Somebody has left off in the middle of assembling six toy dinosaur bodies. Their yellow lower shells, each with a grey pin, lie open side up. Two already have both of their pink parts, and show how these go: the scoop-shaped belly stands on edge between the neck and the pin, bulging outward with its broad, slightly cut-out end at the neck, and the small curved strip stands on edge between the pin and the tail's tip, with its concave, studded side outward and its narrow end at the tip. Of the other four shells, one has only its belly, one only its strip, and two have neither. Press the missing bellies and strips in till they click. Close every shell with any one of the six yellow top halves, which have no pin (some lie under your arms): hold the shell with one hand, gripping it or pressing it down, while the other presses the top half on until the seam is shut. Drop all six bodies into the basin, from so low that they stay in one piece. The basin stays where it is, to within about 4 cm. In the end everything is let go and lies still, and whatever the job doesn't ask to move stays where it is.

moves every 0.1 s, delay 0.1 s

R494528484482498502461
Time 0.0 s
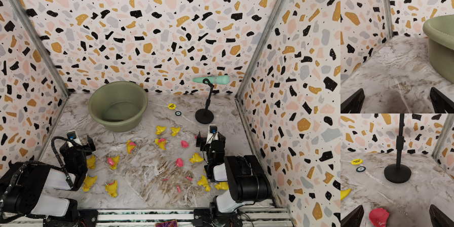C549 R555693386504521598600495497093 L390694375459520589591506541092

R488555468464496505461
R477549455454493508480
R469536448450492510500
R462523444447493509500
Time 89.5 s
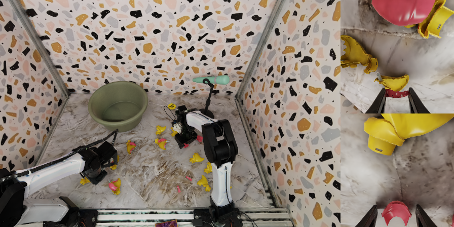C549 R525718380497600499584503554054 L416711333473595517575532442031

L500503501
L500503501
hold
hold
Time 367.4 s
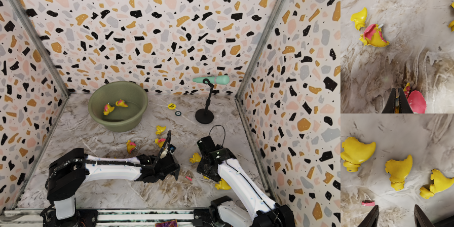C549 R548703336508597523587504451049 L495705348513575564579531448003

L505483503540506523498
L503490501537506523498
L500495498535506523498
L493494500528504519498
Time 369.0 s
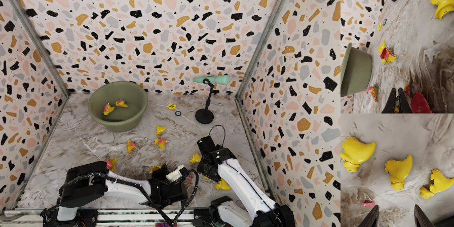C549 R548703336508597523587504451049 L499703344508541591547579460003

L492488505506497499498
L494496503504498501498
L497500501
hold
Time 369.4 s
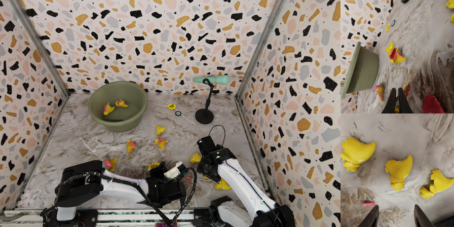C549 R548703336508597523587504451049 L497699346506535593549580466003

hold
L501502500
L501502500
L501502499
L501502499
L501502500
L501502500
L501502499
L500501499498500500498
L498500499498500501498
L497498497495499499498
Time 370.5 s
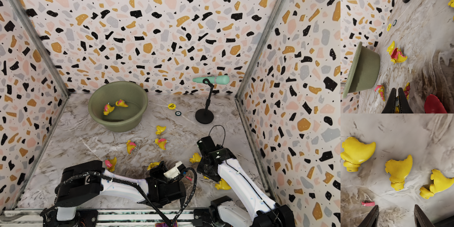C549 R548703336508597523587504451049 L496699346505535594548581467003

L496495496493498496498
L492493494486495487498
L486492492479492478498
L475492491472486468498
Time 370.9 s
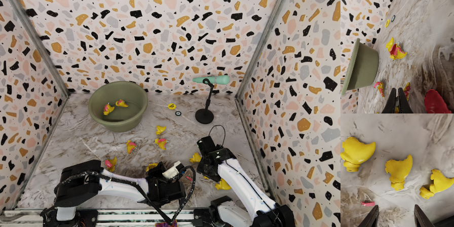C549 R548703336508597523587504451049 L494699345503540591551578464003

L467495489467482462498
L461504487463479459498
L457513483461478459498
L459518481460478458498
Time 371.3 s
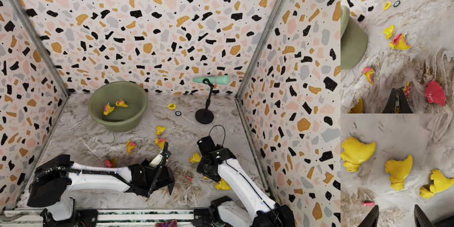C549 R548703336508597523587504451049 L483693346507561579582542460003

L463518479460478457498
L466518479461478456498
L471517479462479455498
L474518481464480454498
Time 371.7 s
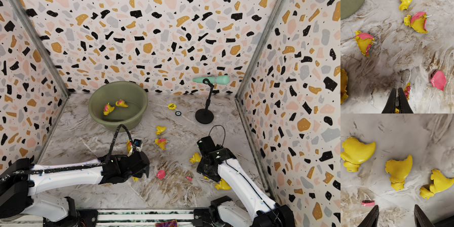C549 R548703336508597523587504451049 L466697344517580557598494479003

L476517483466481454498
L477519488472482458498
L478520492477484461498
L489522492484490471498
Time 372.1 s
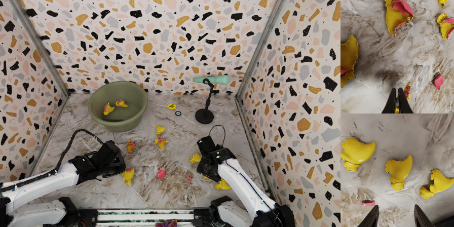C549 R548703336508597523587504451049 L450704343535584541588456516003

L498522492489495479498
L510514492494502485498
L513509494496504489498
L512503497498504492498
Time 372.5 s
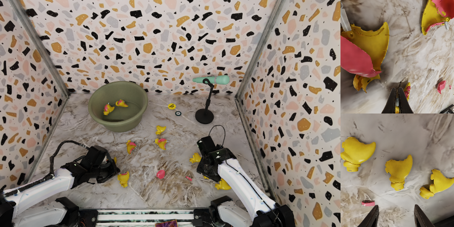C549 R548703336508597523587504451049 L444713341543583536578446532003

L512500497498504493498
L510499496499503494498
L509500496498503494498
L508500495498503495498
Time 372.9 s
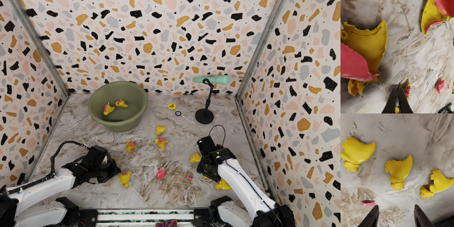C549 R548703336508597523587504451049 L445713341544582535577445532003

L508500495498503495498
L507500496498503496498
L505500497499502497498
L503500498
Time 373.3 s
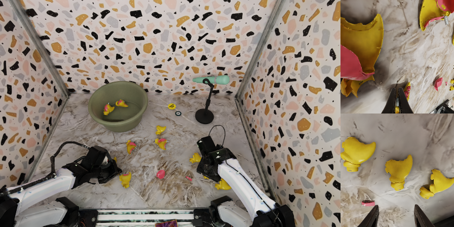C549 R548703336508597523587504451049 L446713341548581533576443531003

hold
hold
hold
hold
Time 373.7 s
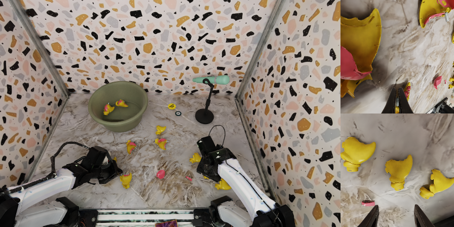C549 R548703336508597523587504451049 L447713340549581533575442531003

L500499501500500500514
L500499501500500500512
L500499501500500500509
L500500501
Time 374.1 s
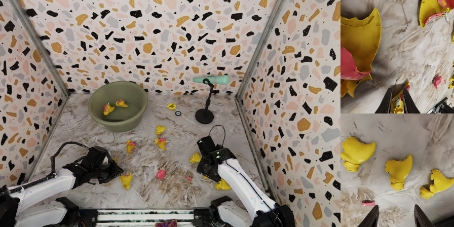C549 R548703336508597523587504451049 L447713340549581532575442531015

L500499501
hold
R486501501500505503500 L497499496498501501500
R473502502500510507500 L494500491496501502500
R447504500496510509500 L491493488496502503500
R429505499493509511500 L491486487497502503500
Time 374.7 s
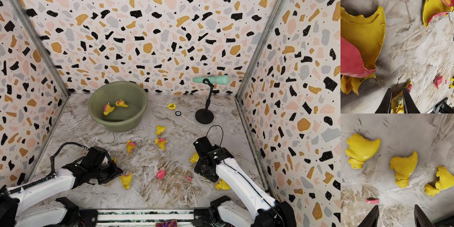C549 R543703335507597523587505451049 L446714339549582531575443532015

R415507496490508510500 L491473491499502501500
R412508494488509508500 L491465494501501500500
R413507494488509506500 L492465498501501500535
R415508495488509504500 L494470498501501500535
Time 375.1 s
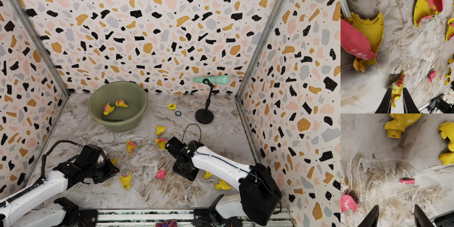C549 R518705335503599512587503451049 L444705338549581533575441531023

R433507496491508503500 L496483496499501501519
R450507496493506502500 L497493495
R476504495495505501500 L499497495
R491504494496504500500 L500497498
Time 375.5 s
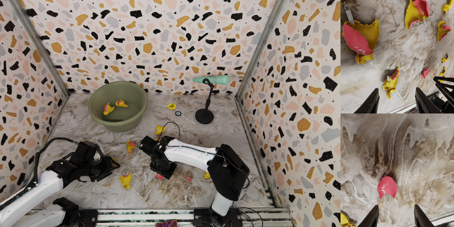C549 R495706336499600506586503448049 L443700338549580533574441532050

R500504493496503499500 L500496499
R501504493496502499500 L500495500
R501504493496502499500 L501495500
R501504493497502499500 L501496501
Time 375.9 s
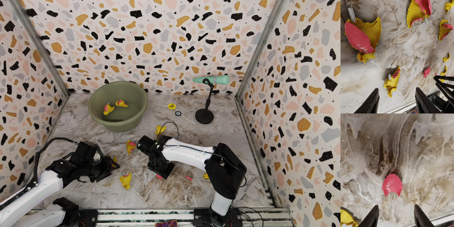C549 R494706336499600505585504447049 L442700337549581532575442532050

R502504494497501498500 L501498500
R502503495498501498500
R502503496
R502501498
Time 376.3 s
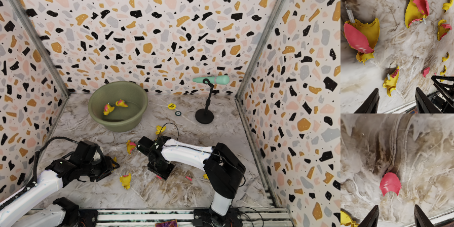C549 R494707335500600503584502445049 L442699337549581533575442531050

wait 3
R497505506501499501500
R494509511502499502500
R493517516
R493523518501500502500
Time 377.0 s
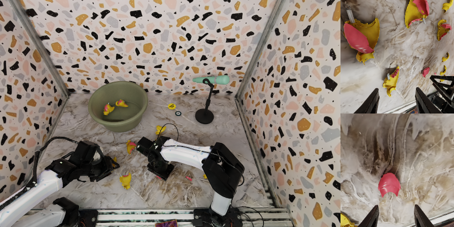C549 R494709335500600502584501445049 L442699337549581533575442531050

R497524515
R501523510500500501500
R501516505
R500511504501498501500
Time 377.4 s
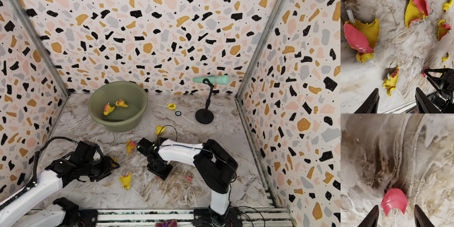C549 R493715337501600502583500444049 L442699337549581533575442531050

R500506504
R500504504
R501504504
R501503504
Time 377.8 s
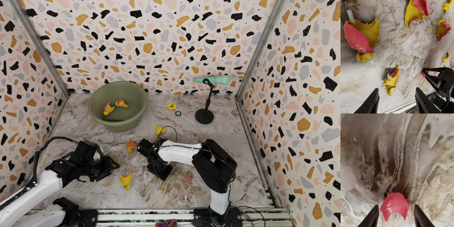C549 R493717337500600502583501445049 L442699337549581533575442531050

R501503504
R502503503
R502503503
R502502503
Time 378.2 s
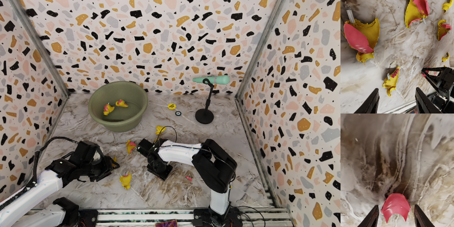C549 R493717338500600502584501445049 L442699337549581533575442531050

R500501502
hold
hold
hold
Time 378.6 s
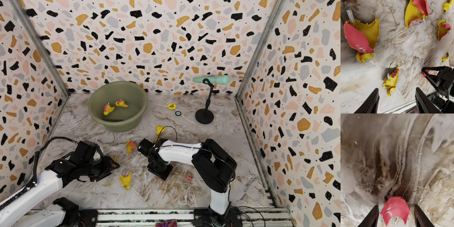C549 R493718338499600502584502446049 L442699337549581533575442531050

hold
hold
R501500500500501499460
R500500500500501499460
R500500500500500499465
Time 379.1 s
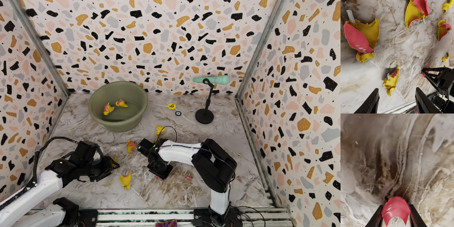C549 R493718338499600502584502446036 L442699337549581533575442531050

R500499500500501500465
R500500500500501499465
R503496498499500498490 L503498497506511502507
R505493496498499498490 L507496494511522503507
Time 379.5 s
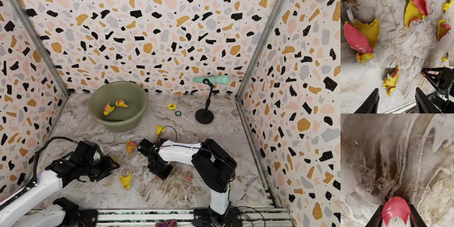C549 R493718338500600502584502446036 L442699337549581533575442531052

R503486493496496499490 L512491490519535504500
R498479493495493502490 L516488487524545505500
R487472491490485509490 L519485485530551505500
R479469489486478514490 L520483484533554505500
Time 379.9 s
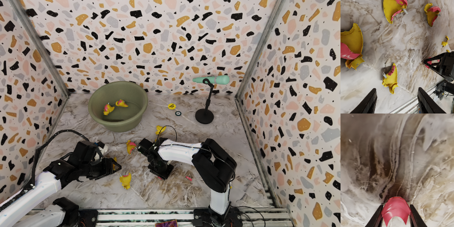C549 R494716337502600499586498449036 L445696335556577531582442497056

R470468487481469522490 L521481485536554504500
R465471486478463527490 L522479486538553503500
R462475484477459533490 L522481489536547502500
R460476483478458538490 L521481493535541501500
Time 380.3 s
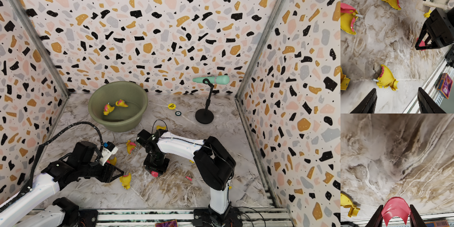C549 R485708336487598482596508472036 L450692331566571525569456442056

R458474483481459543490 L521489496526530500500
R455471485485462548490 L521496497519522499500
R458472487488467548490 L518502497510515499500
R462473488490472547490 L514508497505510499500
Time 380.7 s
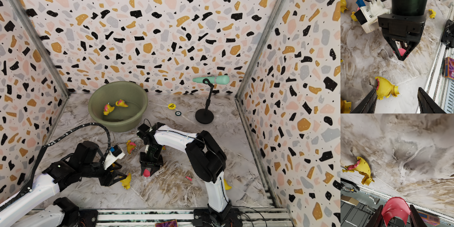C549 R474705333466584457592539503036 L456689329572565522548474416056

R469476491492480538490 L508510497501506500500
R475479494494486531490 L504509497500504500500
R482480497497491522490 L502507497
R487482499498495516490 L501506496
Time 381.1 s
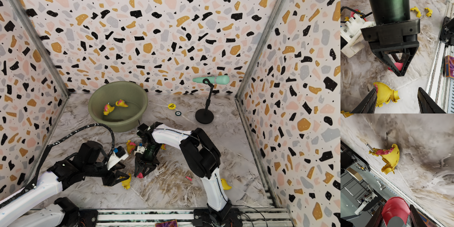C549 R468702330455569443576563516036 L458690329573565520545476414056

R490484500498497512490 L501507496
R492485500498499510490 L501507496
R492487500498499509490 L501506496
R493487500497500508490 L501504497
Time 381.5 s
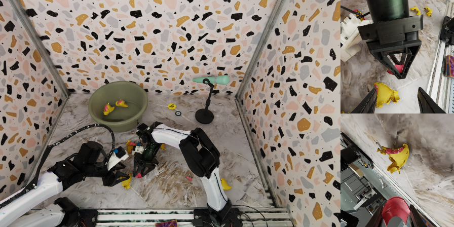C549 R466701330453566442572567518036 L458691329573565520544477413056

R494488500498500507490 L501502498
R495491500499500505490
R497494500499500503490
R498496500
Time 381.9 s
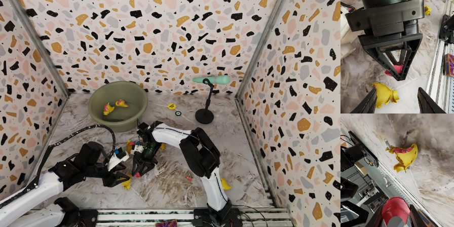C549 R465699330449562440568571517036 L458691329574565518543476413056

R499497500
hold
hold
hold
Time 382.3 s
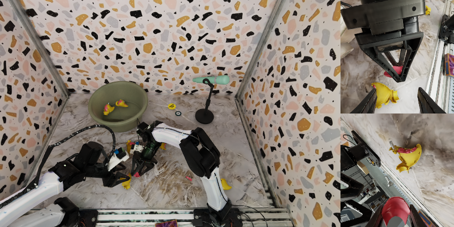C549 R465698330448561440567573516036 L458691328574565518542476413056

L504499505502498496500
L508497510505496492500
L510503510504496491500
L512506509504496491500
L514505508503497493500
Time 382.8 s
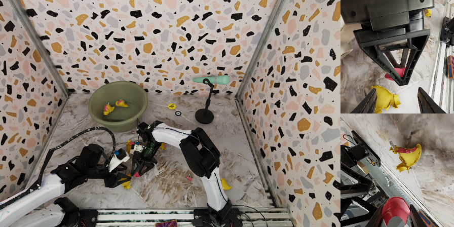C549 R465698330448561440567573516036 L460694329576562520543476413056

L516504508502497495500
L515502509502497497500
L513503510502497498500
L508503509502496499500
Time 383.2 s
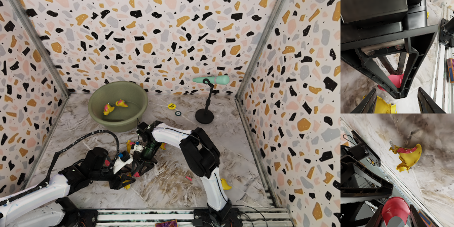C549 R465698330448561440567573516036 L464698329579559518540474412056

L504502508501496500500
L502499507502496500500
L501498507501497500500
L500498507501497500500
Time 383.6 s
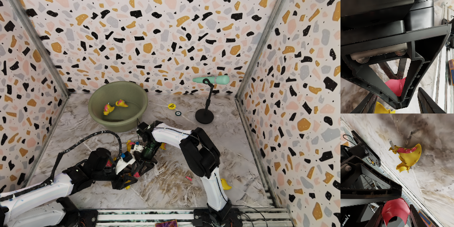C549 R465698330448561440567573516036 L466699329579559518540474412056

L500498506501497500500
L500497506501497500500
L500497506501497500500
L499497505501497500500
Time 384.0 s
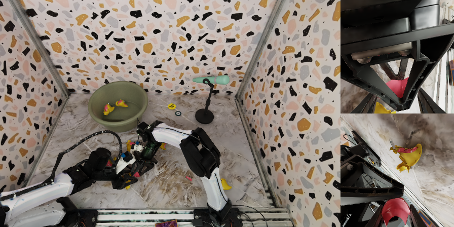C549 R465698330448561440567573516036 L466699330578559519541474413056

L500497504
L501497503
L501497502
L501497501
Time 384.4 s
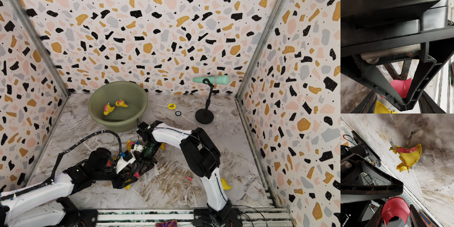C549 R465698330448561440567572516036 L466700330578559521543474414056

L501497501
L501497501
L501497501
L501497501
L501497500
L501498500
hold
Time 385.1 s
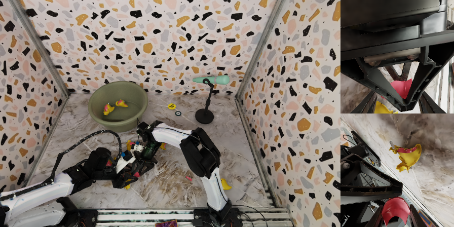C549 R465698330448561440567572516036 L466699331578559521543474414056

hold
hold
L500499500
hold
L500498500
L500498500
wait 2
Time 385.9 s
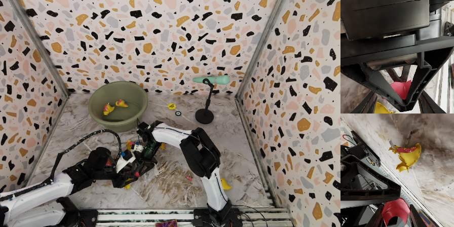C549 R465698330448561440567572516036 L466698331578558522543475413056

L499502498
L499502498
L499502498
L499502498
L499502498
hold
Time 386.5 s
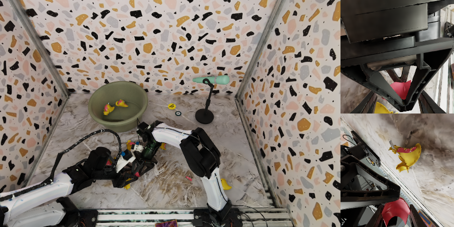C549 R465698330448561440567572516036 L466698331578559522543475413056

hold
hold
hold
hold
L500500500501500499460
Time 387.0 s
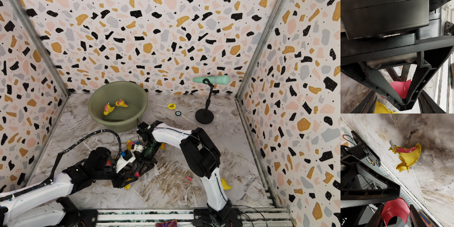C549 R465698330448561440567572516036 L466698331578559522543474414056

L500500500501500499460
L500500500501500500460
L500501500500500500460
L500500500501500500460
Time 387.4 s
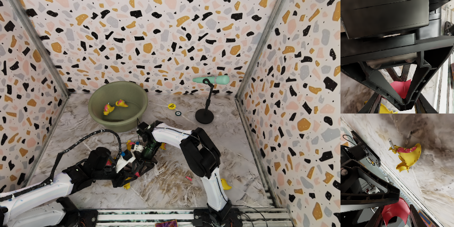C549 R465698330448561440567572516036 L466698331578559522543474414044

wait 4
R500501500500500500514
R500501500500500500513
R500501500500500500512
L499503500
